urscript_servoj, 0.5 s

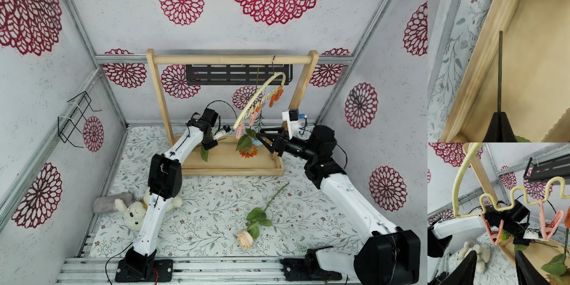R joints 9 75 58 14 -51 23, 351 -114 368, 49 87 -2, 80 -46 -40, 46. L joints -24 142 133 -55 -3 42, 538 68 100, 43 -14 -89, -84 -42 -34, 3. Camera -122 59 891, 64 -1 -77, -1 -100 0
servoj([0.1564, 1.3055, 1.0170, 0.2359, -0.8977, 0.3984]) # right
rq_move(127) # right
servoj([-0.4230, 2.4838, 2.3245, -0.9539, -0.0517, 0.7374]) # left
rq_move(247) # left

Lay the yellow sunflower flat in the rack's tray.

servoj([-0.4065, 2.5422, 2.2032, -0.7400, 0.0281, 0.8296]) # left
rq_move(255) # left
